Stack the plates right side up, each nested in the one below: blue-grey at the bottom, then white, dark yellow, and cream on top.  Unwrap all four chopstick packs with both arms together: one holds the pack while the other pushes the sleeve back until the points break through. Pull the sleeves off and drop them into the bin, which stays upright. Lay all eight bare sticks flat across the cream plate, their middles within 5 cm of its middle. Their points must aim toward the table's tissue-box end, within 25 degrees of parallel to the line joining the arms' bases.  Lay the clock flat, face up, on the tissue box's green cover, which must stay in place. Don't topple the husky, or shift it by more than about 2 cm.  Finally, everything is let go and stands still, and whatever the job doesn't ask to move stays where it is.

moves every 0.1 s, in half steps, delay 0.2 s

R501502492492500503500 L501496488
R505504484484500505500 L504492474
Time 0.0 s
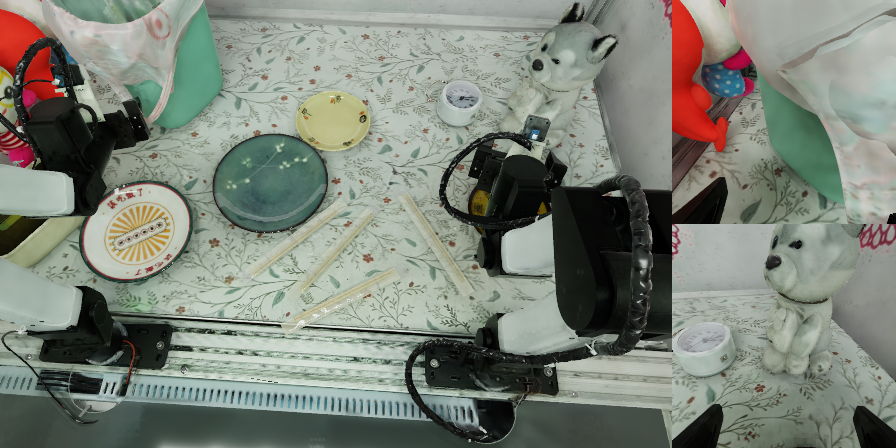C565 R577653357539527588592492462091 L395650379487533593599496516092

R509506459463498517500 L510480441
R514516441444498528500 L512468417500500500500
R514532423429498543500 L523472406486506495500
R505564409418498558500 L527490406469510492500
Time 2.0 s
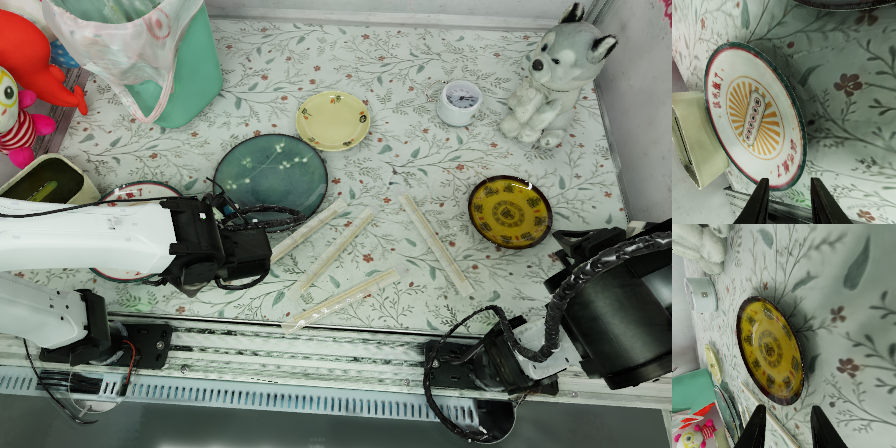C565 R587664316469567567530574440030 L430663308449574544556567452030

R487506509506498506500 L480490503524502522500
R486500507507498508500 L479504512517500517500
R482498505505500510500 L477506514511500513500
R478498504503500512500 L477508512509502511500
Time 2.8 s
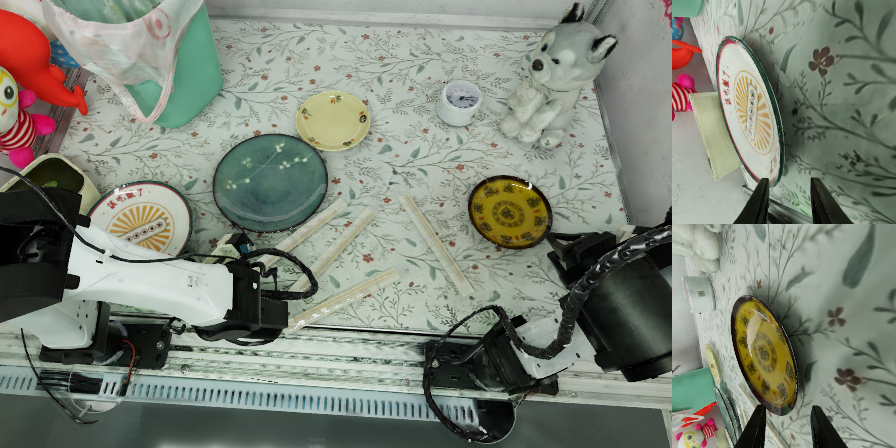C565 R587667317468565569530576442030 L430668305444563553547577457030

R488500499499500508500 L481482509507502514500
R492500499 L480482507507502514500
R496500498 L480482507505502514500
L482484503503502514500
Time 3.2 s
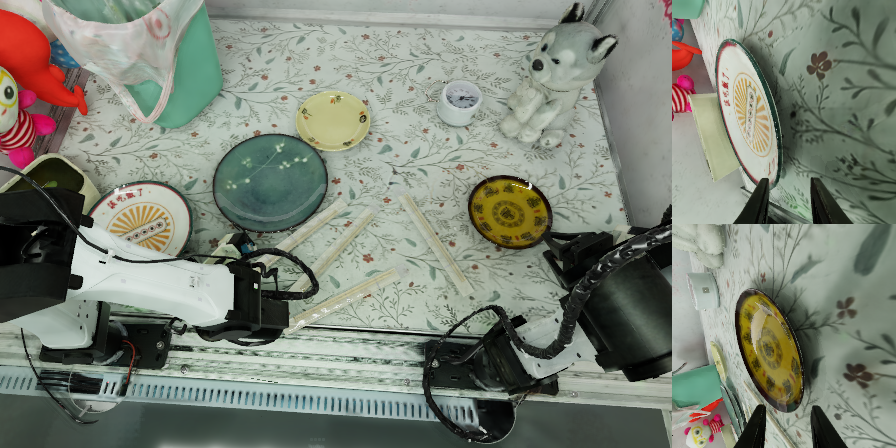C565 R585667317466563569527577443030 L430668306444562555547578459030

L486488503501502510500
L490492501500500506500
L496496500
hold
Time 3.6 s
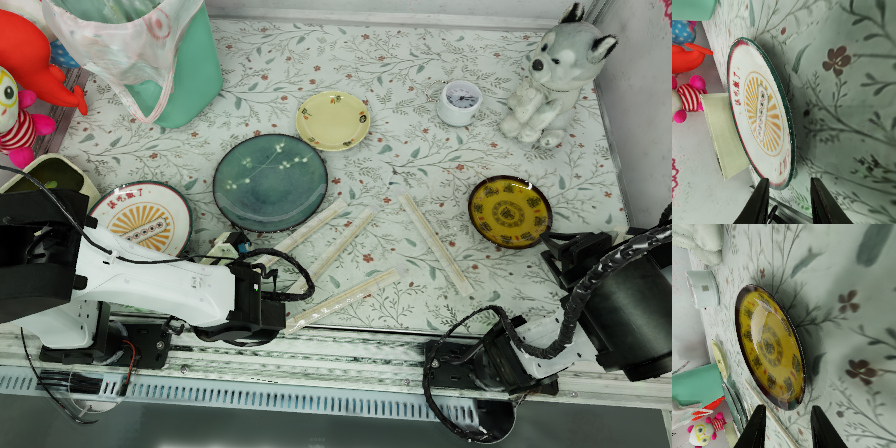C565 R584667317465563569526577443030 L428667306441558556542581459030

hold
hold
hold
L502508500
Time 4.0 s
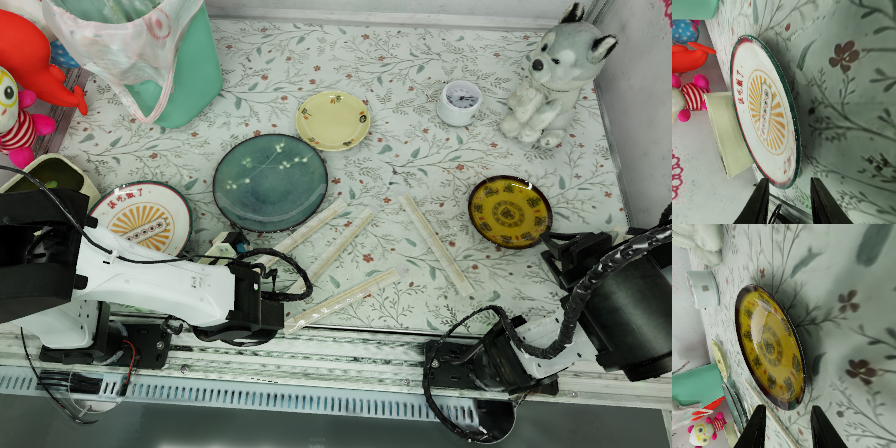C565 R584667317465563569526577443030 L427666307441558556541582460030

L500516502
L500526504
L500534506
L504532506
L506524504
L506518506500502494500
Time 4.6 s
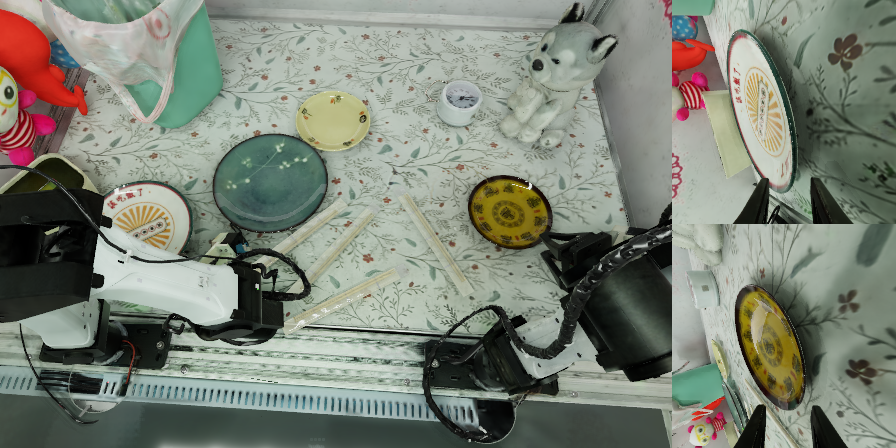C565 R584667317465563569526577443030 L426669307439557555540582460030

L503514508
L493512515
L487512519
L487510521498506496500
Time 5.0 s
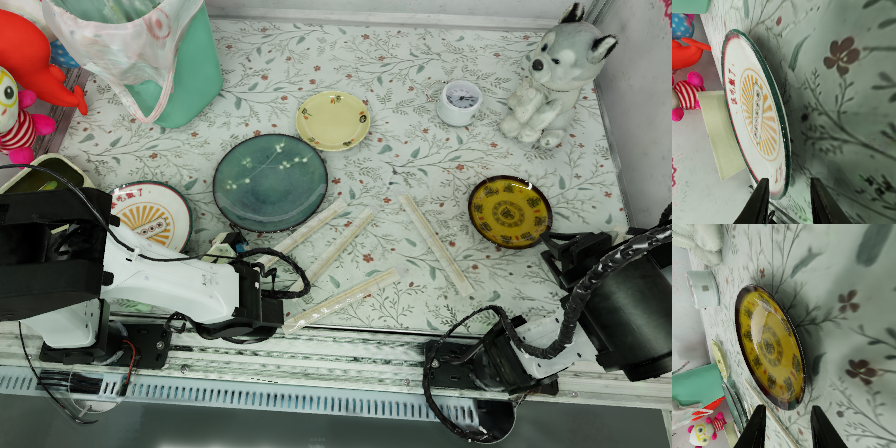C565 R584667317465563569526577443030 L425670308439557555541582461030

L493510521498506494500
L505508516499508492500
L511508511499506492500
L515510507499506492495
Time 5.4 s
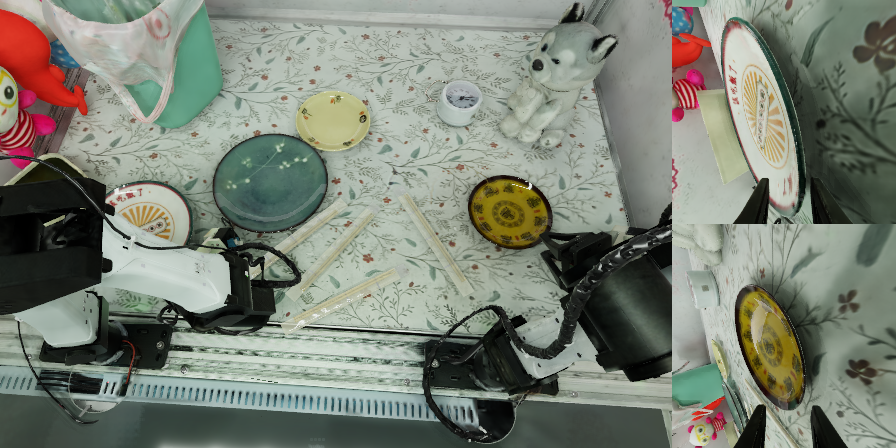C565 R584667317465563569526577443030 L421671311438556554540583461030

L514512503499504492495
L514512501500504494494
L514512499500504494500
L512512499500504494476
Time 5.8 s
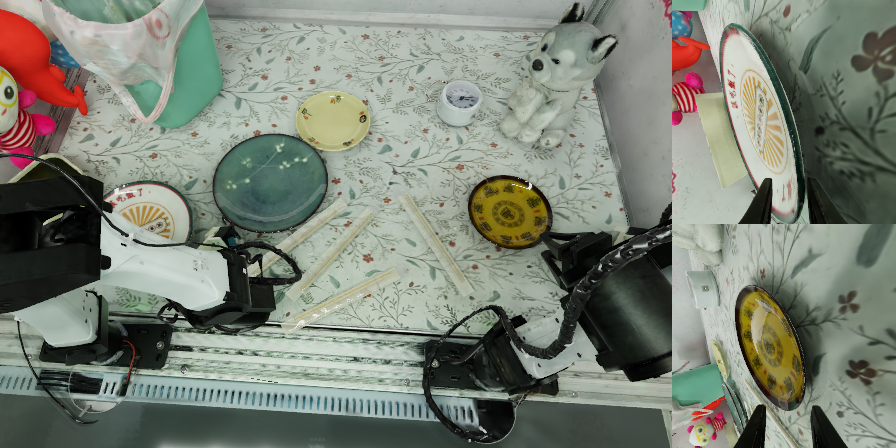C565 R584667317465563569526577443030 L422672311439557555541582460024

L512510499500504494477
L510510499500502496493
L506506500
L506506500
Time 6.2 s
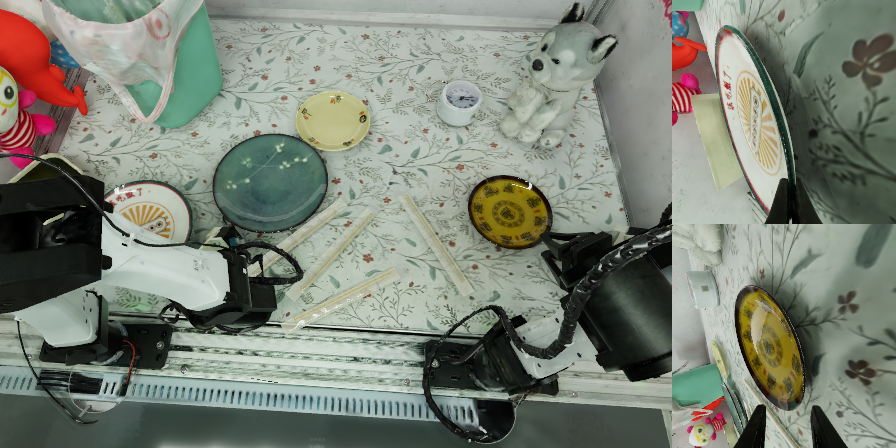C565 R584667317465563569527577442030 L422672311440558555542582460003

L506504500
L508498499
L512494497
L518478493
L521460490
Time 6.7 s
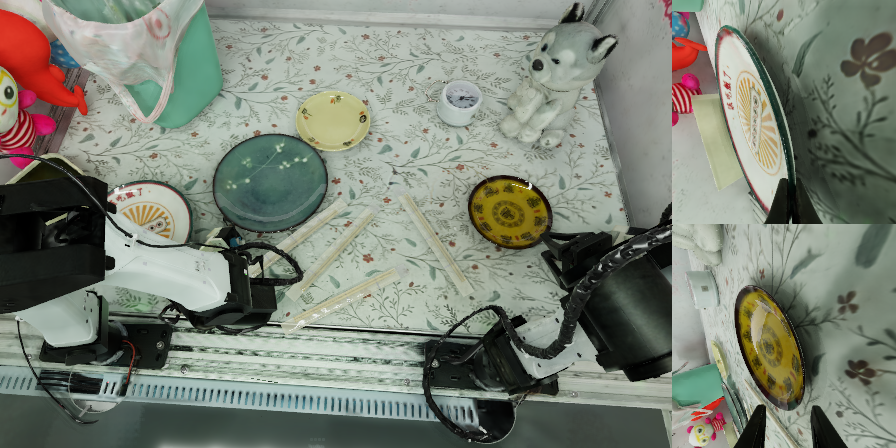C565 R584667317465563569527577442030 L422673311440557555541582460004

L523444488
L515430489
L501428490502500506497
L485430493503500514497
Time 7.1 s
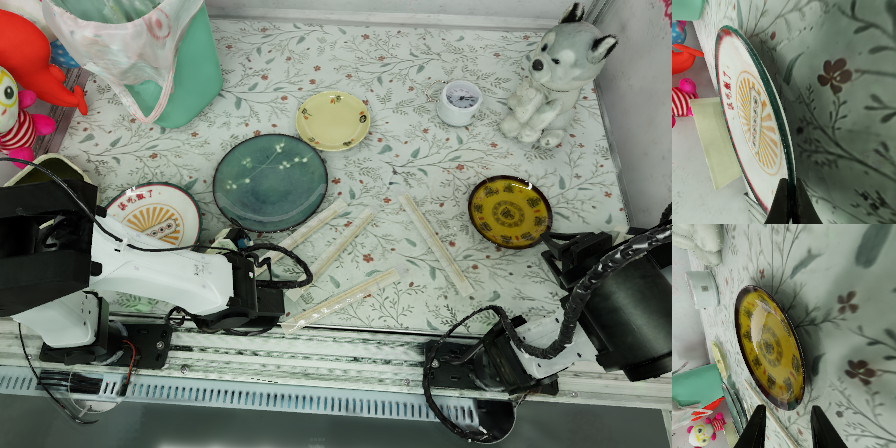C565 R584667317465563569527577442030 L429670309444563555547578459004

L478442498503500516497
L476454500503498516497
L480462501503500514497
L482464503503500512497
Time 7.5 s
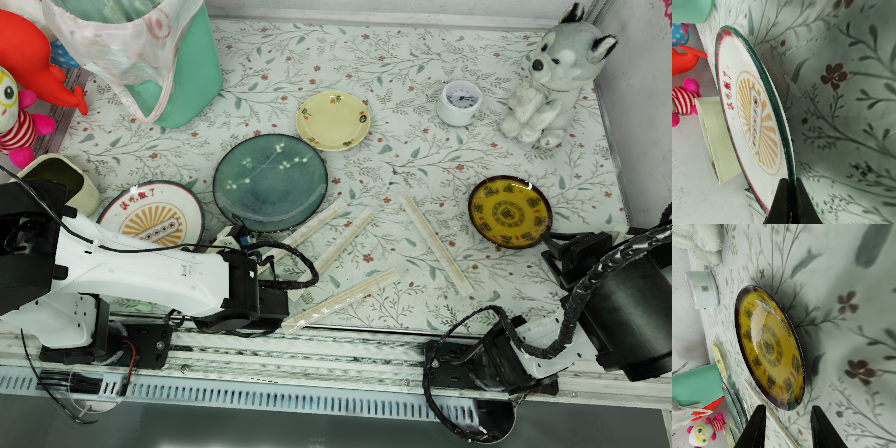C565 R584667317465563569527577442030 L430666308444563554547578458004

L484464505505500512497
L484464505505502512497
L484468505505502512497
L484474505503502512497
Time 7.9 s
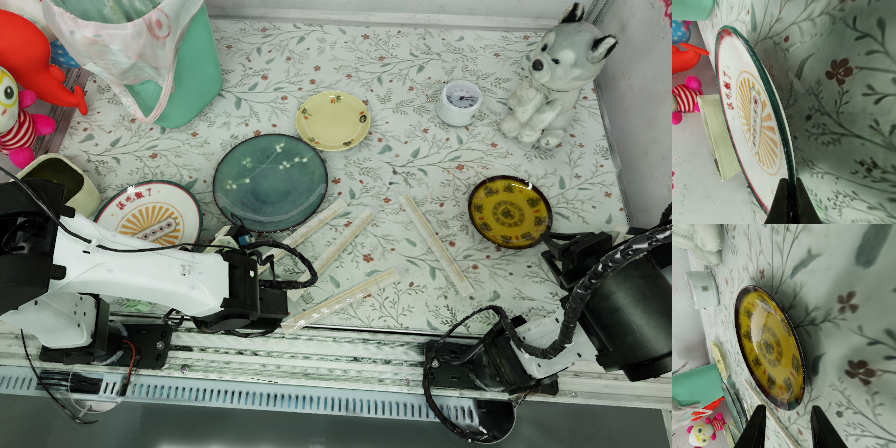C565 R584667317465563569527577442030 L429664308443562554546578459004

L488480505503502510497
L492486505503502508497
L498492504
L500496504
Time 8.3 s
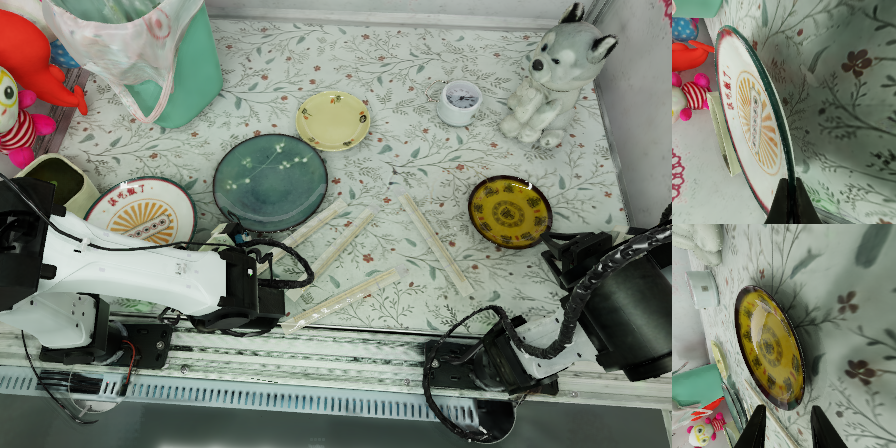C565 R584667317465563569527577442030 L428662308441560554543580459004

hold
hold
hold
hold
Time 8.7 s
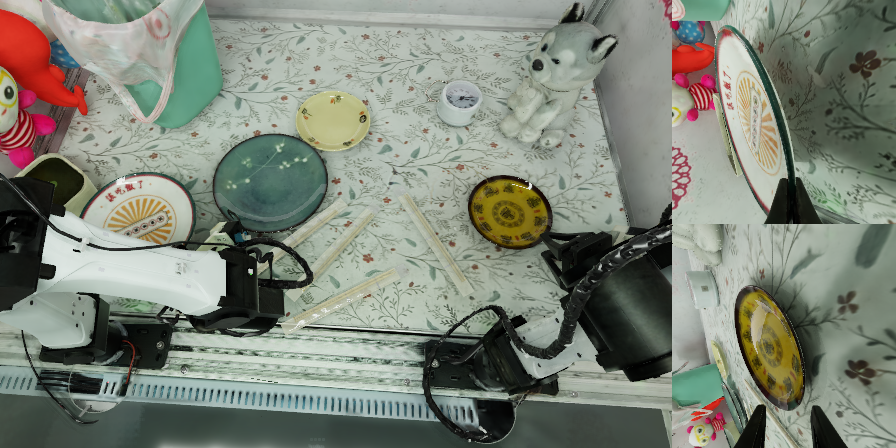C565 R584667317465563569527577442030 L427661308441558555542581459004

hold
L508496503500506500497
L515488507500510500497
L536472521500526500497
L553456534500540500497
L574450549500556502497
L588450558500568504497
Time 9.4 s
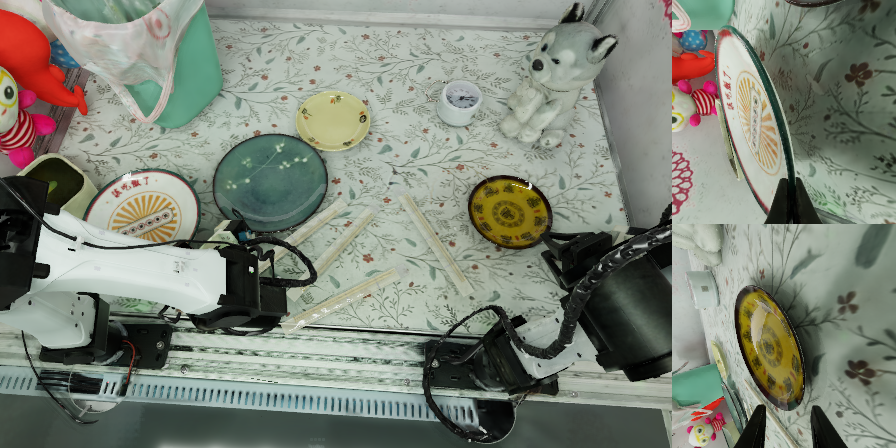C565 R584667317465563569527577442030 L431658310446559559541580457004

L599470563502576506497
L613490568502582502497
L619514570504580498497
L623530569506578496497
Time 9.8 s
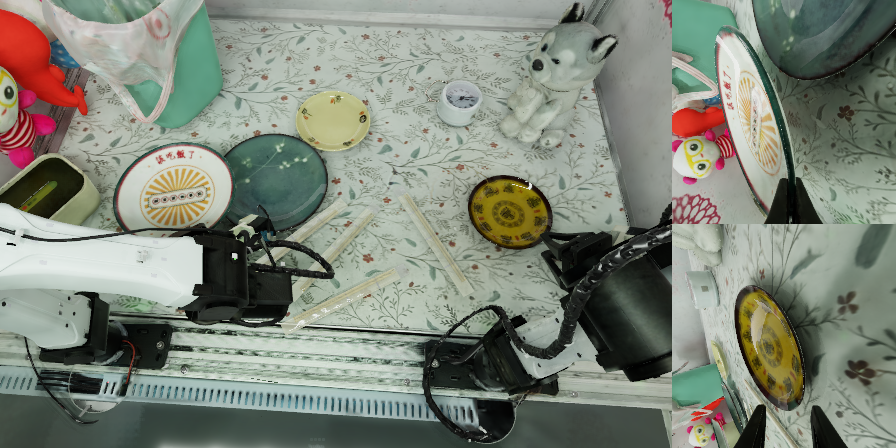C565 R584667317465563569527577442030 L442653317466560572521580443004

L619536564509570491497
L620532557511562483497
L612514548514548475497
L603500539514534471497
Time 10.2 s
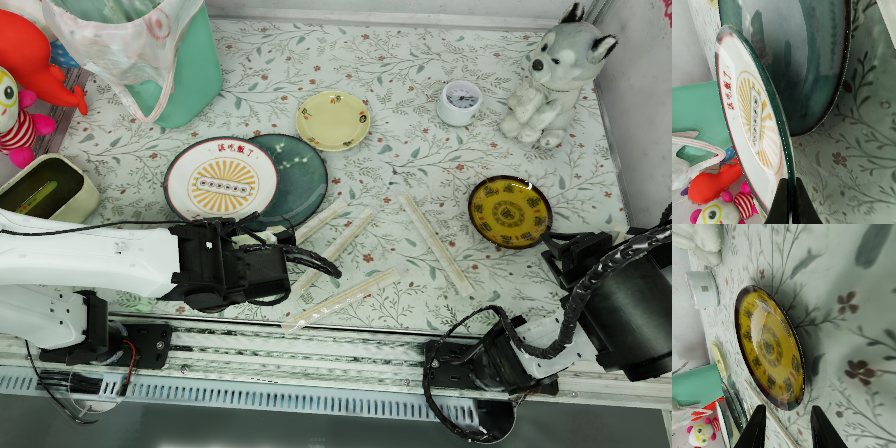C565 R584667317465563569527577442030 L450661324485563577494577436004

L590486530512522467497
L576484523510514467497
L561486518508508467497
L553486516508506469497
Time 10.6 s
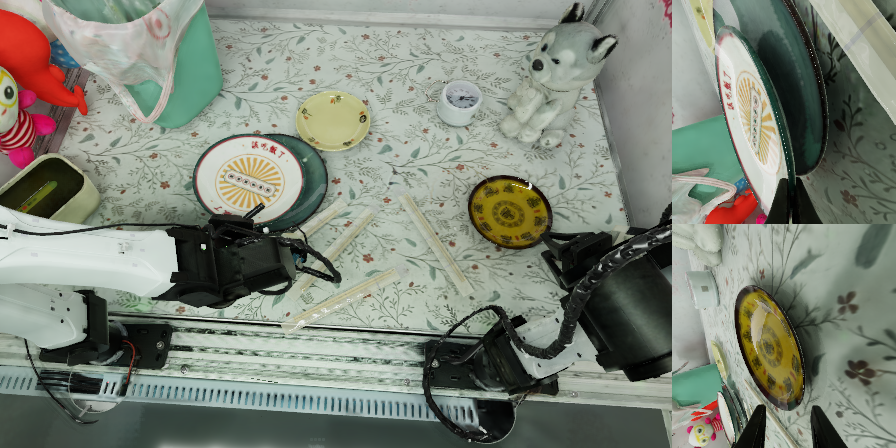C565 R584667317465563569527577442030 L456663327495561579485578439004

L551486514508504469497
L551486516508502467497
L551484514508502467497
L547484513508500469497
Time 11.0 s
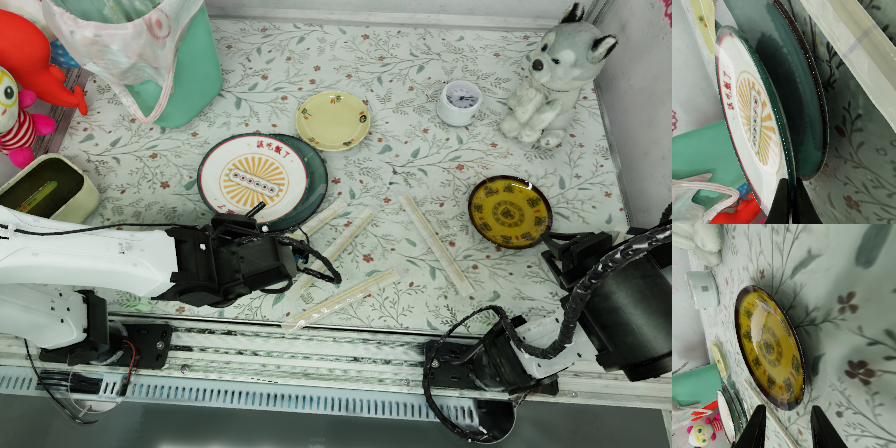C565 R584667317465563569527577442030 L456663327497561579484578439004

L543486511506500471497
L539486509506500475497
L533488508504500478497
L529490508505500482497
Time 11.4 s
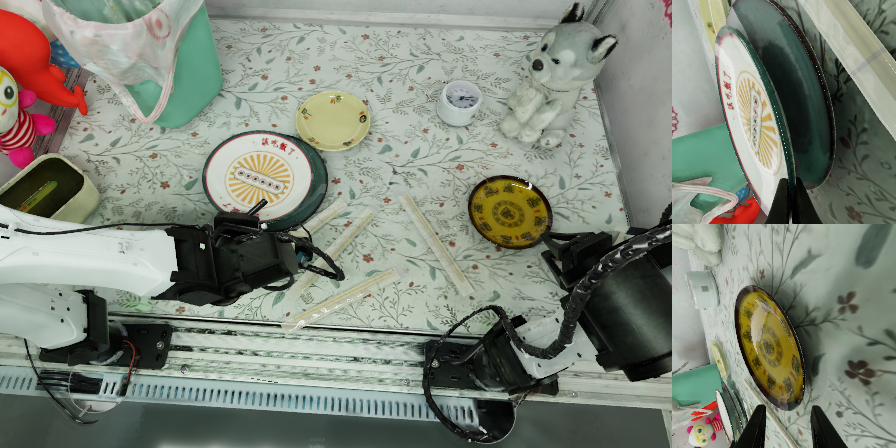C565 R584667317465563569527577442030 L459663328500561580488579440004

L523490506503500486497
L516492505503500490497
L508496503502500494497
L504496502
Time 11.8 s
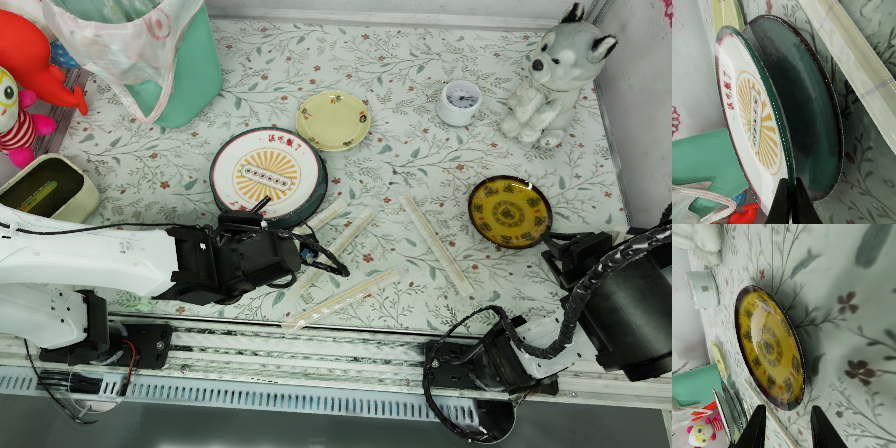C565 R584667317465563569527577442030 L462662329504559580493581441004

hold
hold
hold
R500508500 L498508498
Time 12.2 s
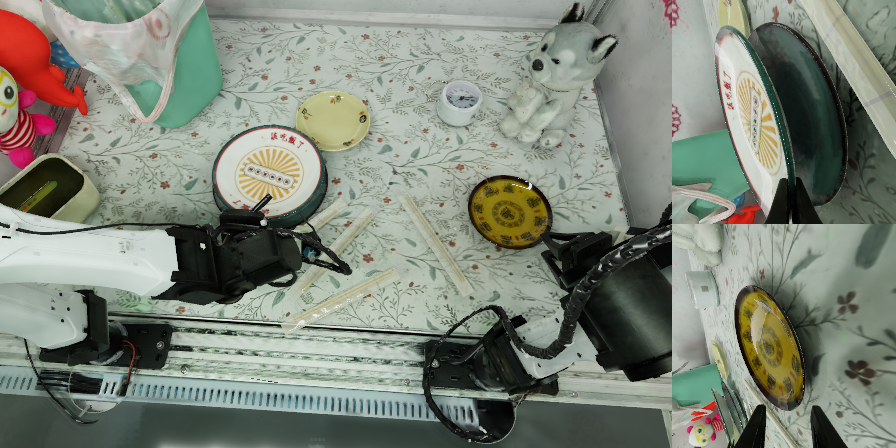C565 R585667317466563569527577442030 L463661329505559581495581442004

R500514498 L498516498
R498526498 L496534496
R494536496 L494546496
R490534495 L496542496
R490526495 L502530498
R492516501 L510514499502500494497
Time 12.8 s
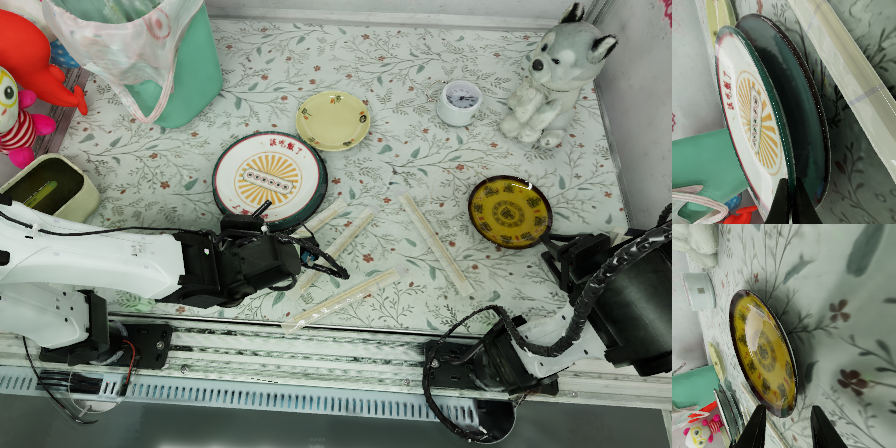C565 R585670317465563569527577442030 L461668329503560580492580441004

R488514505 L508508499
R483512511 L504506498
R477512518 L500504496
R478510522 L500502498500500500514
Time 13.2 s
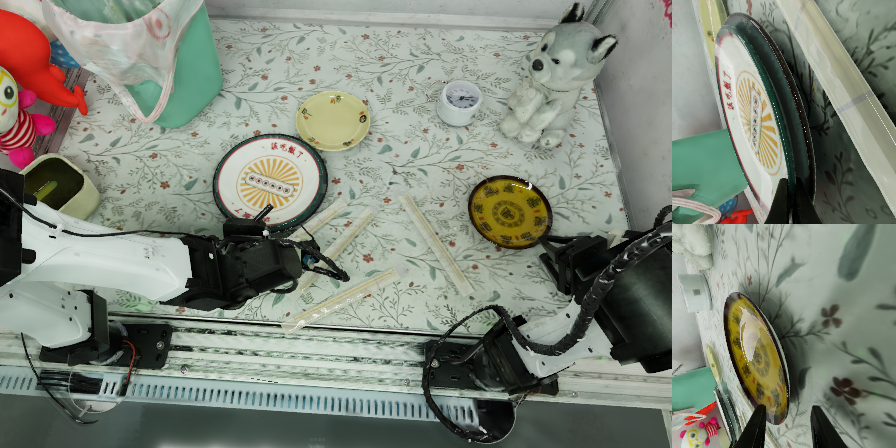C565 R585672318467564570528577443030 L462669329505559581495581441004

R482508521 L498500500
R487506515 L498498500500500500509
R493506509 L498502498494502502500
R496510500500502500494 L496502498494502504504
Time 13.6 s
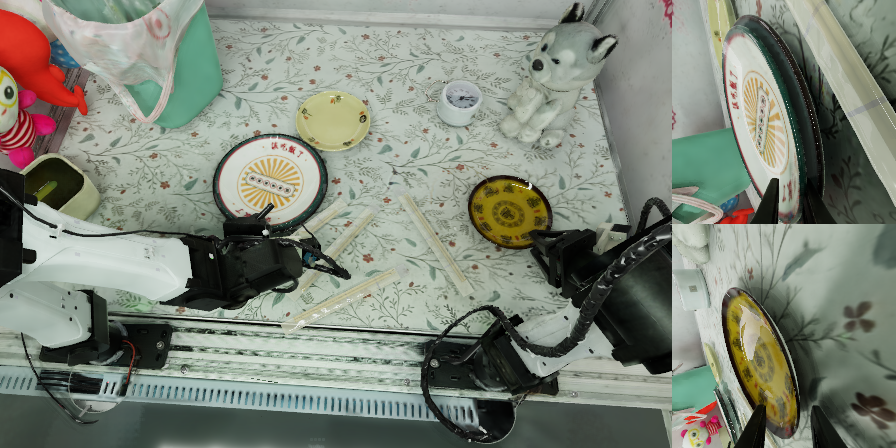C565 R582673321465563569528577443030 L462668330505557582496582443016

R496512494500500500494 L496502498494502504505
R493516490500500502494 L498502496494504502500
R493518486 L500502494494504502500
R491516489498498502476 L500502494494504502500
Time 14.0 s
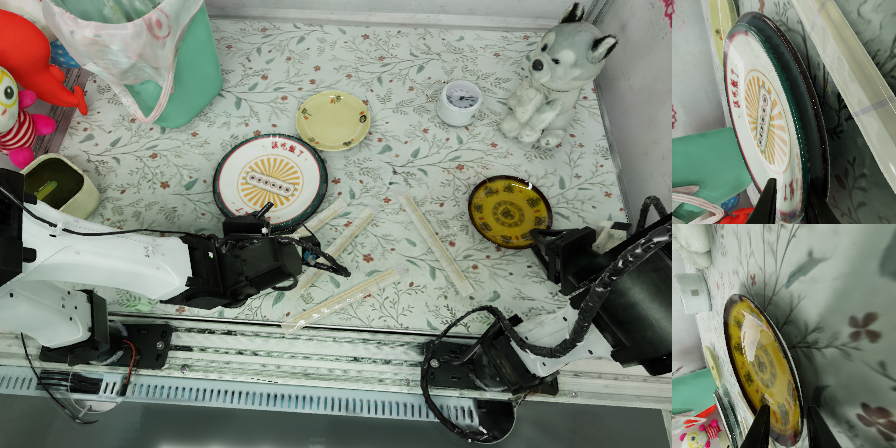C565 R583673322466563570528577443023 L462668330505556582496583444020

R491510491500498500478 L498504494494504502500
R490508495500498500493 L500506494494504502500
R490508495 L497508492494502502500
R490506495 L497510492494502504500
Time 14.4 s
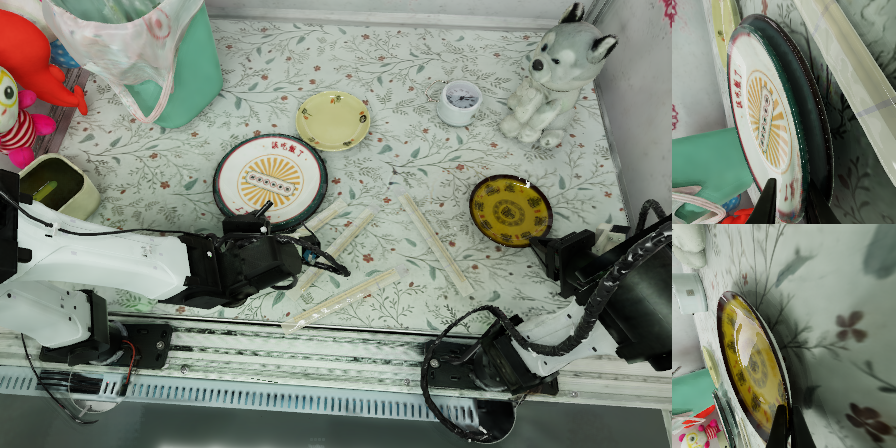C565 R583674321466564569528577443002 L462667331505556583496583444020

R490506495 L498508494494502502500
R488502495 L500506496
R486496495 L500504496
R480478497 L500504498
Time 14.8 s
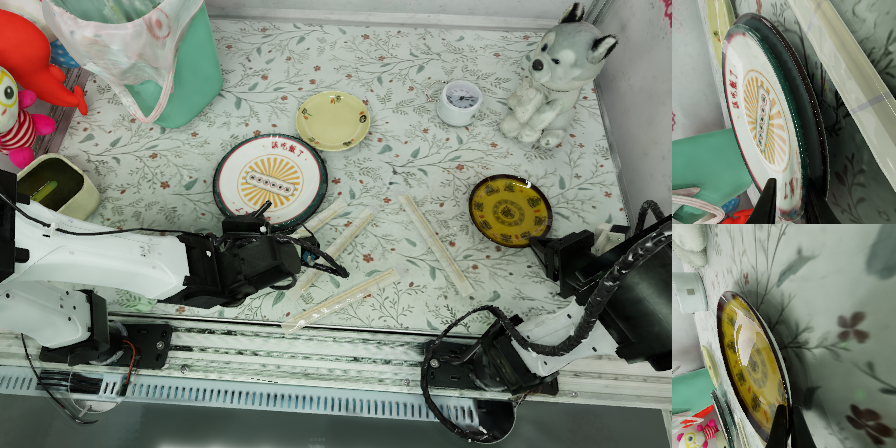C565 R583674321466563570528578444002 L462668330505558581495582442020

R476462500 L500504498
R474440504
R470428506498500506498
R474438504497502508498
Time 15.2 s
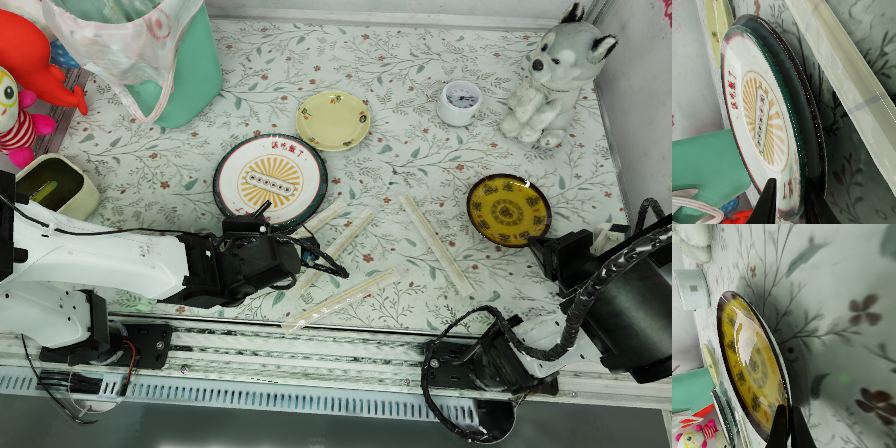C565 R581670321468564570530577444002 L462668330505558581495581442020

R482448505497502508498
R490468505497502508498
R494480504499502508498
R498484506
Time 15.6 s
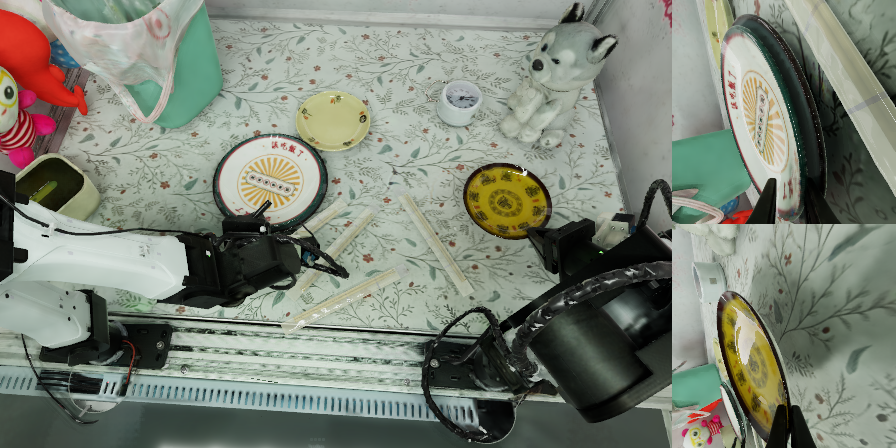C565 R578663321467564569529577443002 L462668330505558581495581442020

R503484508
R505484508
R505484508
R505486508
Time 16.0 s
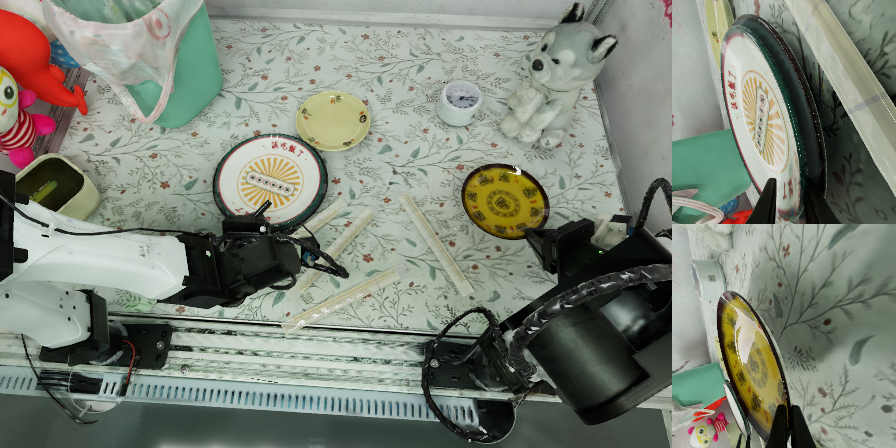C565 R577663321466564568527577442002 L462668330505558581495581442020

R502490506
R498492504
R498494504
R498494504
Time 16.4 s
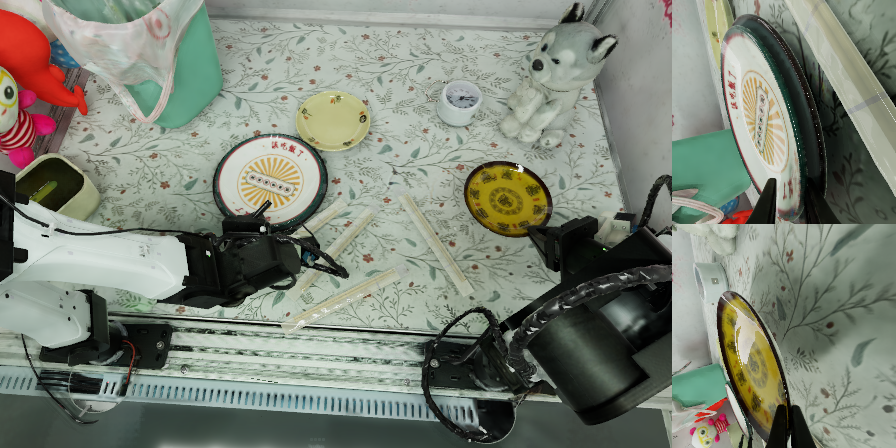C565 R578662321466564569527577442002 L462668330505558581495581442020

R500496502
hold
hold
hold
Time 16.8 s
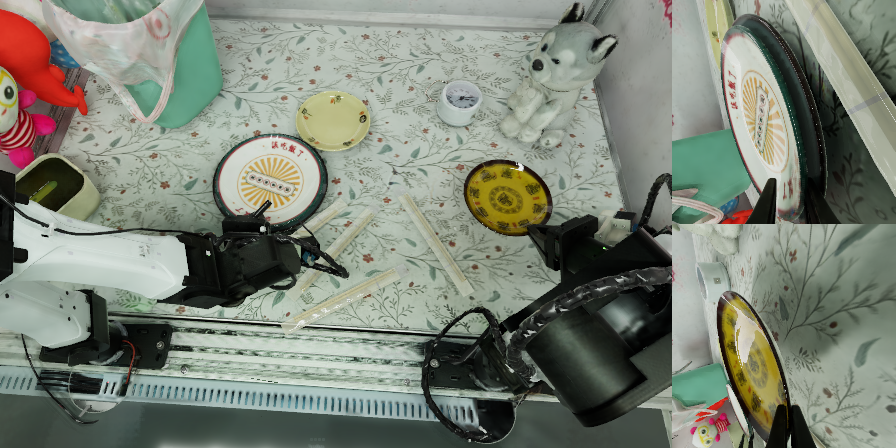C565 R578661321466564569527577442002 L462668330505558581495581442020

hold
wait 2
R486496503500498498498 L500496494
R472490506 L499492490
R437478511500494500498 L496482474
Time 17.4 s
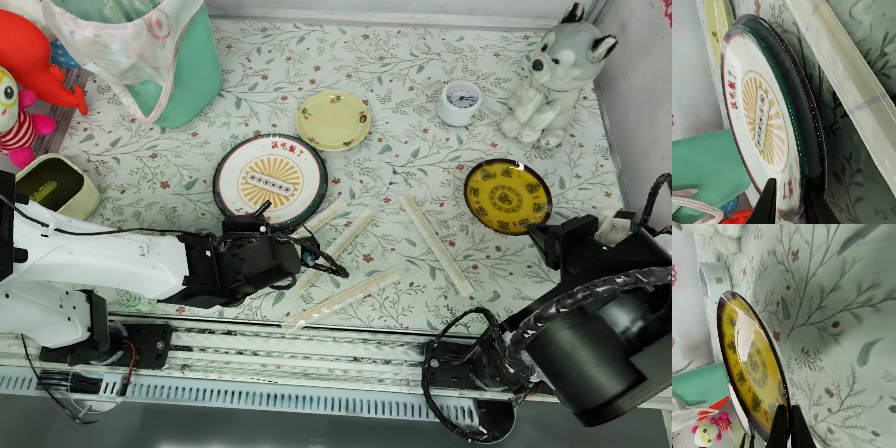C565 R577661322466563569527577443002 L462668330505558581495581442020

R407478513496492502498 L493470460
R387482512492492507498 L490458445
R389488514490498507498 L486450441502496502500
R399494517488504505498 L471446456492486503500
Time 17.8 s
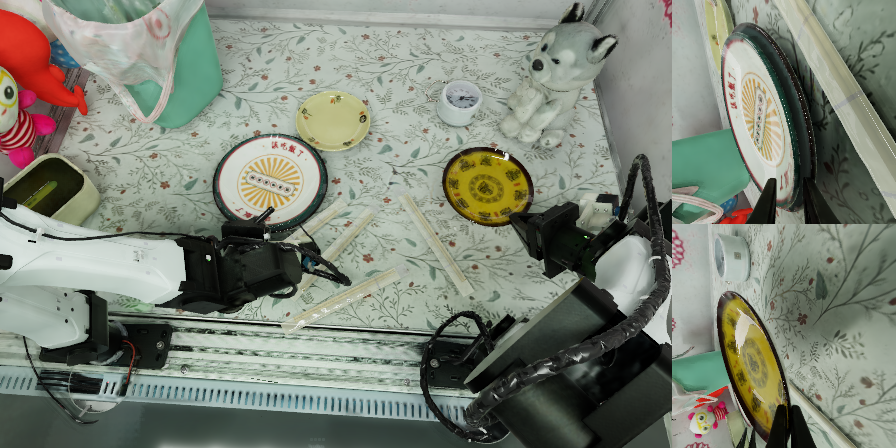C565 R562654325459561568535579450002 L463666324507560579494580440020

R405498523488510503498 L454446469482476505500
R414500530490514501498 L431454489464468505500
R419502540494518498498 L416464498450462506500
R423502548498520498498 L410474503444464502505
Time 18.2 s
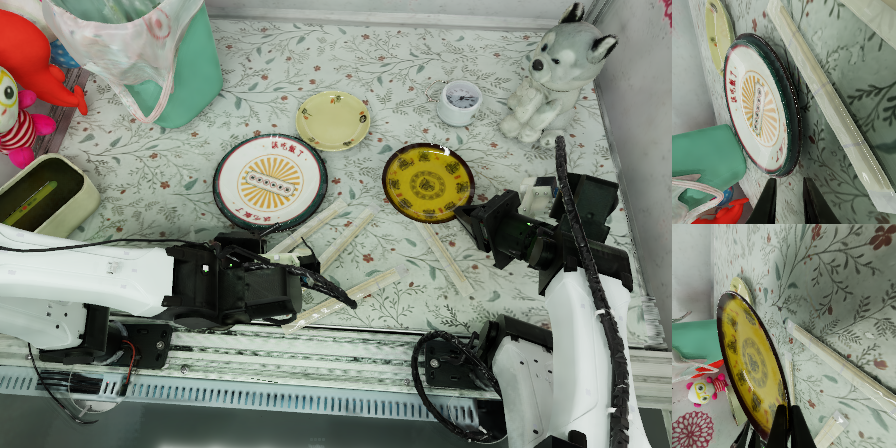C565 R539651324449562559540578452002 L461658317503568573499573432020

R424500556504522498498 L417478496442470498505
R422500564508522497498 L429482489445478490522
R417494568512522497498 L439482488449484486520
R409486573518520501498 L447480488454488479533
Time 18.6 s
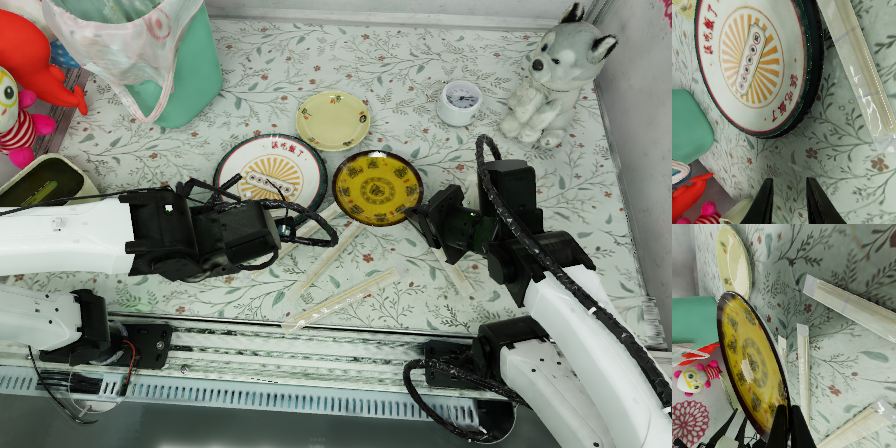C565 R521654325445568550544573448002 L449654319493587550520550416034

R402474581524518504498 L453480489460492475523
R396470584529516508498 L457476491465494466531
R390474582529512510498 L459476493469494462519
R391480576527512510498 L459474493475496458515
